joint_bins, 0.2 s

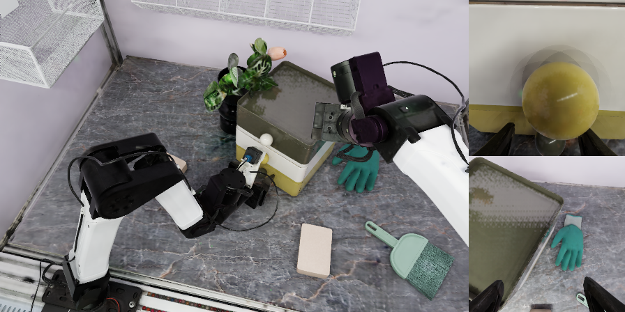R joints 34 87 88 -53 22 21, 363 -144 262, 68 1 -73, 5 -100 3, 80. L joints -47 117 38 61 -21 -6, 360 9 42, 86 -40 -31, -42 -91 0, 60. Camera -114 -21 765, 57 12 -81, 21 -98 1

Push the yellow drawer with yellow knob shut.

118 170 178 117 104 112 233 128 129 128 130 129 128 175
